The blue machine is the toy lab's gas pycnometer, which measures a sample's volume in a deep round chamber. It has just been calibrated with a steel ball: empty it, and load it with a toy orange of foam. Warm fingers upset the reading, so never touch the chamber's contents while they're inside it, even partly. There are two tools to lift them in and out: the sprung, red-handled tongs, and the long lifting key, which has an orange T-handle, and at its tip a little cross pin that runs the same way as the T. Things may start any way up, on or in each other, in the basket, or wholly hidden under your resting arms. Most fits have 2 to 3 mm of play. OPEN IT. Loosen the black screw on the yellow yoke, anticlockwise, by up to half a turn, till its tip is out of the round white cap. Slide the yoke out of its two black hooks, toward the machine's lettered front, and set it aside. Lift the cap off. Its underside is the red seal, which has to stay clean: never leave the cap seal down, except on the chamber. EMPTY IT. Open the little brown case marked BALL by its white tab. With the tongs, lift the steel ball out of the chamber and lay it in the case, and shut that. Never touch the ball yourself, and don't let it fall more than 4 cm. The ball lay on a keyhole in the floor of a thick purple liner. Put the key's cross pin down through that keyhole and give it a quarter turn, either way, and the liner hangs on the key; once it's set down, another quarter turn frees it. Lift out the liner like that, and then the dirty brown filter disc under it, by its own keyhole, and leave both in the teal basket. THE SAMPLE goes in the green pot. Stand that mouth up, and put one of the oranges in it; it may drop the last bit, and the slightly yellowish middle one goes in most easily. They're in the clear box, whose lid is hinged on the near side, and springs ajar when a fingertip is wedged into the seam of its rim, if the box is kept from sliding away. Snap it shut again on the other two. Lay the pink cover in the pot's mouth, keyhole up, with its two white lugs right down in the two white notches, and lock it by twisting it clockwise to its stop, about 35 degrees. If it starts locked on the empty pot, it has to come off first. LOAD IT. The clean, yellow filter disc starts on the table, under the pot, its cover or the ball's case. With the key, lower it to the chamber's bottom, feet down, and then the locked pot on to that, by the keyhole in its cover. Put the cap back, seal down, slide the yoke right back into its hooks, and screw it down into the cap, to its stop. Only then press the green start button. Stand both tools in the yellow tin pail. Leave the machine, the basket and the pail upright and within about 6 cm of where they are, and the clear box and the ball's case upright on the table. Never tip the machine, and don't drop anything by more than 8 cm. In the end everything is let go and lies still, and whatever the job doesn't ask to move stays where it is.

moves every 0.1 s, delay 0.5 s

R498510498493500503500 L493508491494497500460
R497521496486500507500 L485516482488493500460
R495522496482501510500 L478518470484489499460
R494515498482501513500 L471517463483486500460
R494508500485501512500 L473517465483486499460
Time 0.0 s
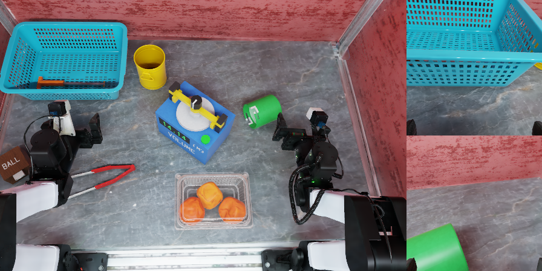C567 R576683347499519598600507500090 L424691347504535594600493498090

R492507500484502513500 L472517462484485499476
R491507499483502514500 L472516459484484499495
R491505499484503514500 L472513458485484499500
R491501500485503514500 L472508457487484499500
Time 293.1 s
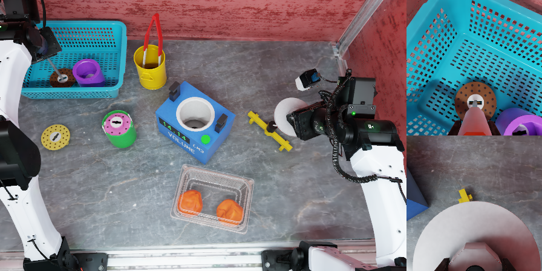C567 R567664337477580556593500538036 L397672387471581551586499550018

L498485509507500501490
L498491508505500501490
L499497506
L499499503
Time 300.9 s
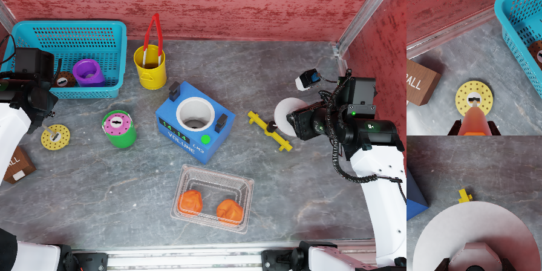C567 R567664337477580556593500538036 L402666335448580530546496589018

L499506505
L499506505
L499504504
L499502502
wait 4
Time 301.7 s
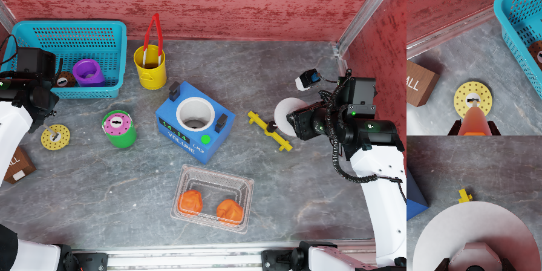C567 R567664337477580556593500538036 L402668337448580530546497589018

L498500499
L497500498
L497500497
L498500497
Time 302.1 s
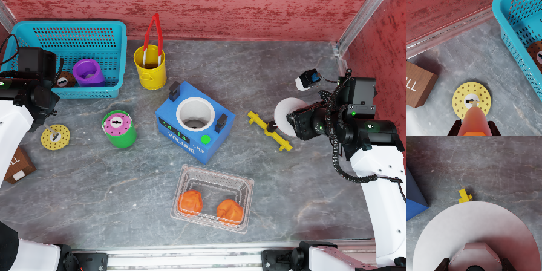C567 R567664337477580556593500538036 L402668337448580530546496589018

L499499498
L500497499
L500497499
L500497499
L500498499
L500499500500501500490
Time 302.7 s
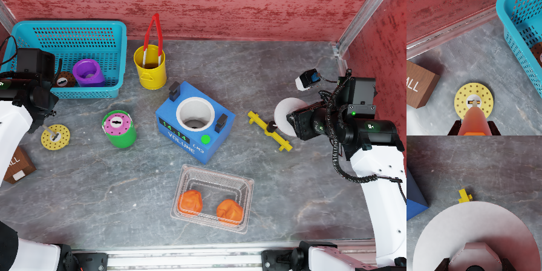C567 R567664337477580556593500538036 L401669336448580529545497589018

L500501500499501500490
L500503501498501500490
L501506501497501500490
L501509502496501500490
L501511502495501500490
L501512502495501500490
L501510502496501500490
L501508502496501500490
L501506501497501500490
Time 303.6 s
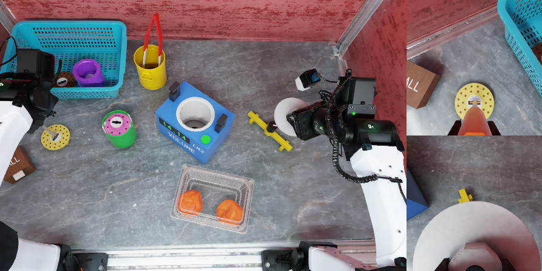C567 R567664337477580556593500538036 L401669336448581528545497589018

L501504501
L501503501
L501502501
L501502501
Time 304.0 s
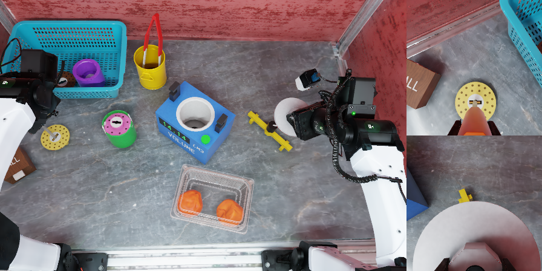C567 R567664337477580556593500538036 L401672337448581526545500589018

L501502501
hold
hold
hold
L501499502500502500490
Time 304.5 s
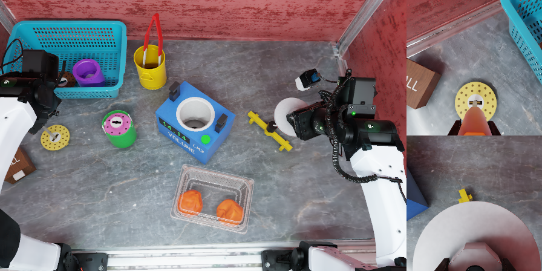C567 R567664337477580556593500538036 L401673337448582525545501589018

L501500503501503499490
L501500504502507500490
L502501504503510500490
L503502503503515499490
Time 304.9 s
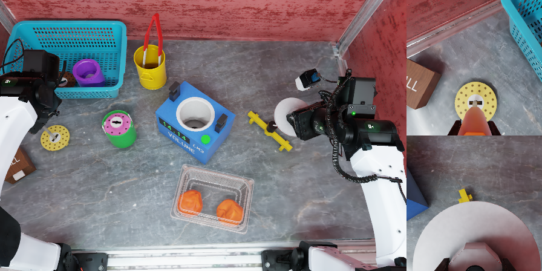C567 R567664337477580556593500538036 L401673337448582525545502589018

L504503501503519499490
L504503501502522498490
L505503501501525498490
L506504501501526498490
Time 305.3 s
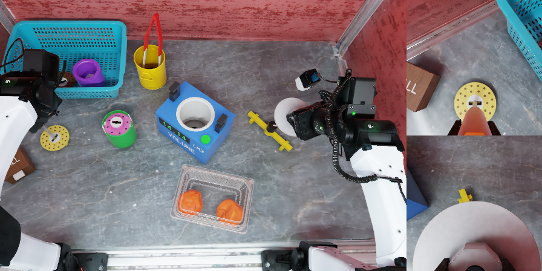C567 R567664337477580556593500538036 L401673338448581527550503587018

L507504501500527498490
L508504500500527498490
L508505500499527498490
L509505499500528498490
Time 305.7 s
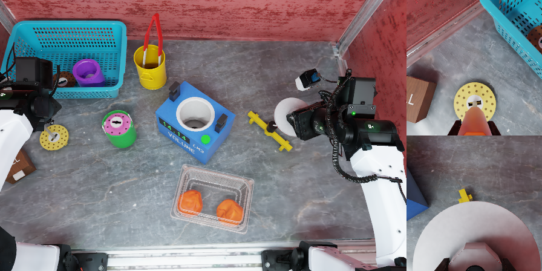C567 R567664337477580556593500538036 L401673337455581538567502575018

L509505498500528498490
L510505498500528498490
L510505498500528498490
L511505497500529498490
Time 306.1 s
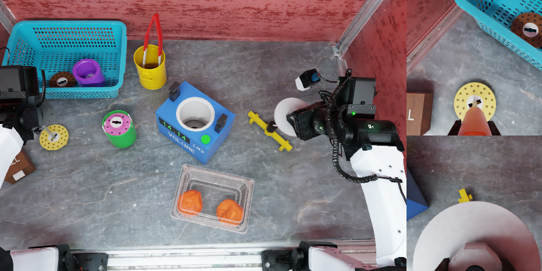C567 R567664337477580556593500538036 L401673337463581546580502560018

L511505497500529498490
L511505496500529498490
L512505496500528498490
L512505495500528498490
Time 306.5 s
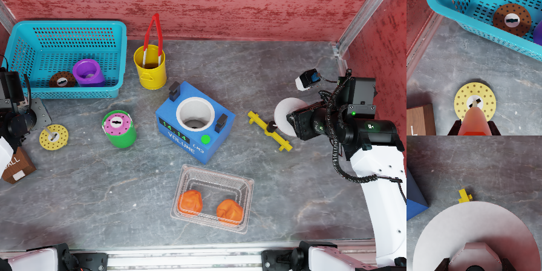C567 R567664337477580556593500538036 L400673337475581553592502540018

L512504495500528498490
L511505495500528498490
L511504495500528498490
L511505495499527498490
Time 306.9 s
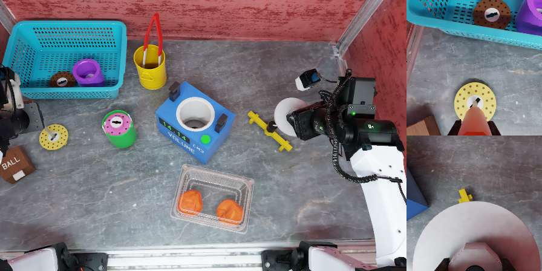C567 R567664337477580556593500538036 L400673337490581558599503514018

L510505494498527498490
L509505494498526498490
L508505494498526497490
L507505494498522497490
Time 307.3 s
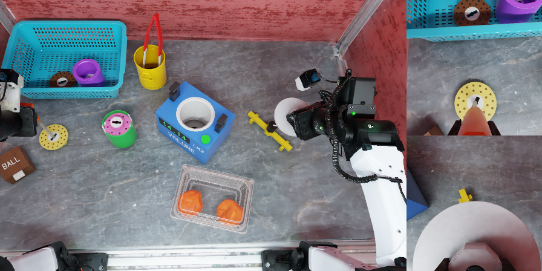C567 R567664337477580556593500538036 L400673337501581559600503493018

L506505495498519497490
L506505494498513497490
L505505495498509497490
L505502494498505496490
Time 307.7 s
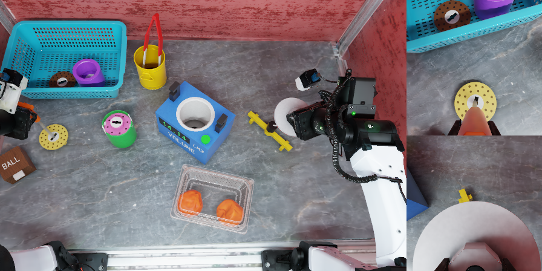C567 R567664337477580556593500538036 L400673337514581557595504471018

L504500494498503496490
L504494494498502496490
L505488495499501496490
L505486498500501497490
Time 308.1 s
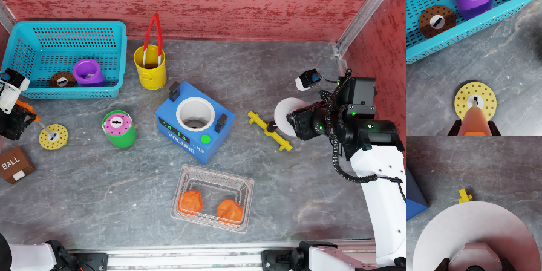C567 R567664337477580556593500538036 L399673337522581554590503457018

L504485501502501497490
L504488502503501497490
L504491502503501497490
L504492502503501497490
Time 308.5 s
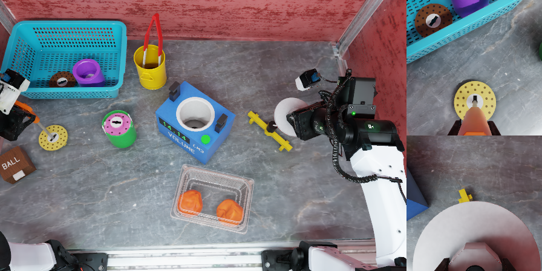C567 R567664337477580556593500538036 L399673336524583551590501456018

L504492503503501498490
L503492504504501498490
L503492504504501498490
L503492504504501498490
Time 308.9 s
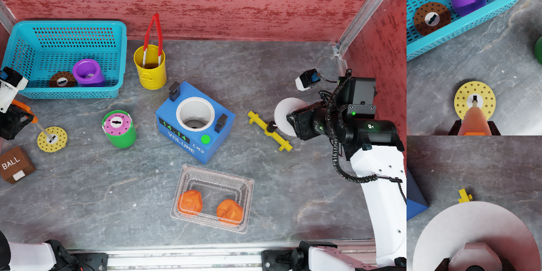C567 R567664337477580556593500538036 L399671335524584550590500456018

L503493504504501498490
L503493503503501498490
L502495502
L501496502
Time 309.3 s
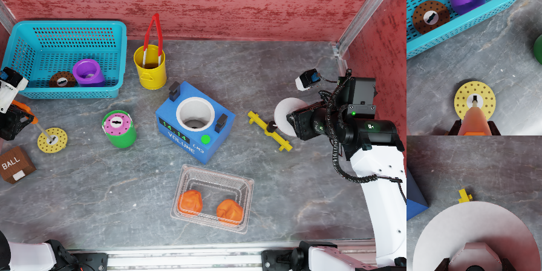C567 R567664337477580556593500538036 L399671335524584549590500456018

L501498501
hold
hold
hold
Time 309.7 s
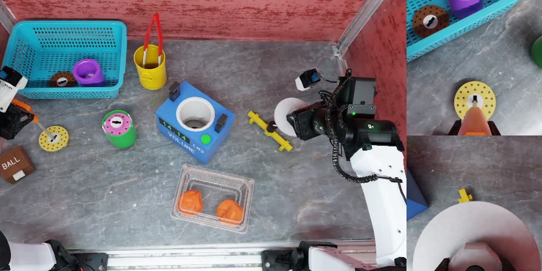C567 R567664337477580556593500538036 L400670336526582551589500455018

hold
L502496497
L503493495498500499490
L507485492497501499490
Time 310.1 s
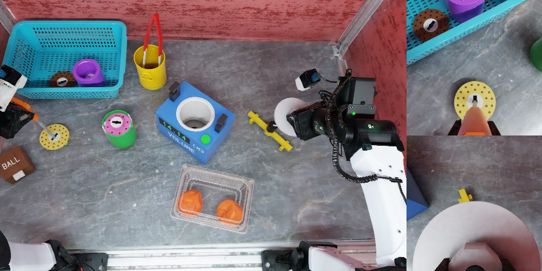C567 R567664337477580556593500538036 L400669336526582551589500455018

L510477490496502498490
L518471487495504498490
L524468484494506497490
L531466483494508497490
L534465482494510498490
L538468484495511498490
L540473486495512499490
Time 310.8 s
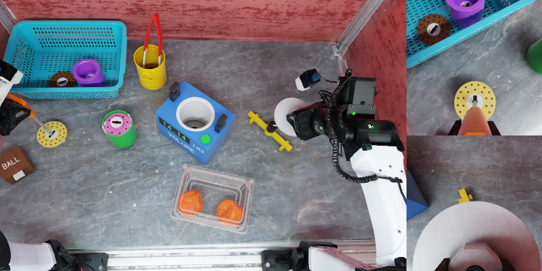C567 R567664337477580556593500538036 L401662336526581552589500455018

L543483487495514498490
L544489488494514499490
L534498490493511499490
L534499493494511499490
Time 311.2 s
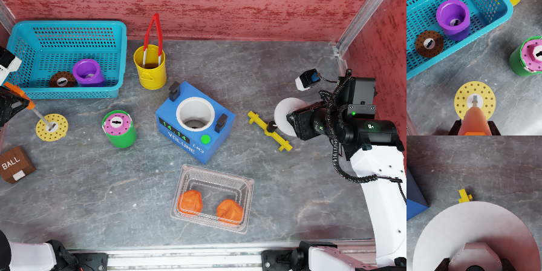C567 R567664337477580556593500538036 L409647334530581551585502448018

L534498494494511499490
L530498495495510500490
L533498495496511500490
L536499495497511500490
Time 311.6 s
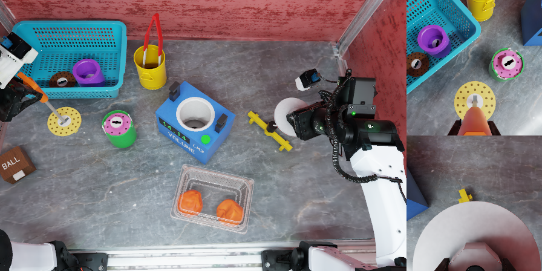C567 R567664337477580556593500538036 L422638332537580547577503436018

L531501496496509500490
L534503497497510500490
L535504497498510500490
L533506498498509500490
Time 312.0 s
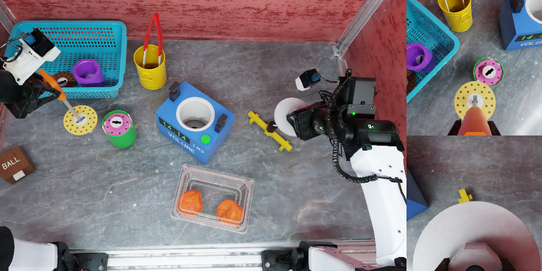C567 R567664337477580556593500538036 L434634332543580543567503426018

L535505499499509500490
L536504501500509499490
L532504502500508500490
L535504503501509500490
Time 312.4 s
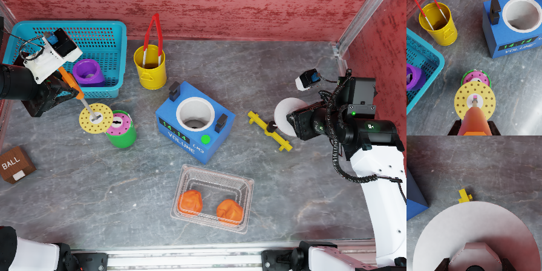C567 R567664337477580556593500538036 L446632330549579537557504418018

L538503503501510499490
L533503504501509500490
L536503504501509499490
L538503505501510499490
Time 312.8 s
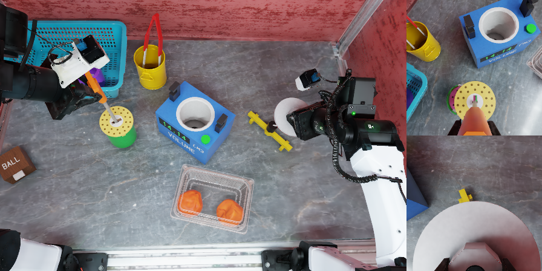C567 R567664337477580556593500538036 L456631329553578533547505412018

L533504504501508499490
L536505505501508499490
L539505506501507499490
L531505507501505499490
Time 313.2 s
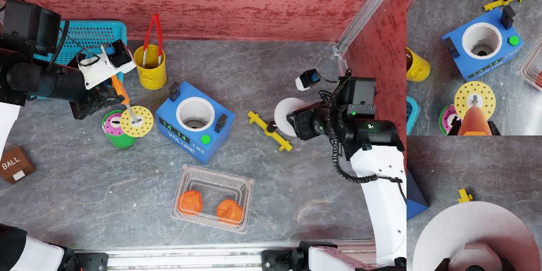C567 R567664337477580556593500538036 L468630329558576528536507407018

L533506509501505499490
L534507510501505499490
L528506510501504499490
L529508512500503500490
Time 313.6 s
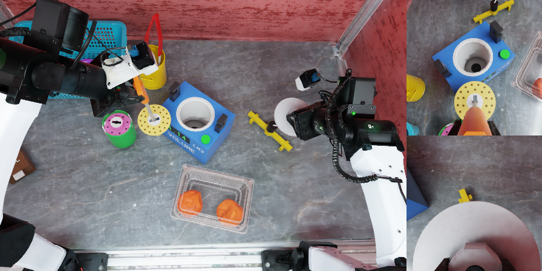C567 R567664337477580556593500538036 L478630329561575524527509404018

L524508515500501500490
L520507515
L518510514
L515511514499500501490
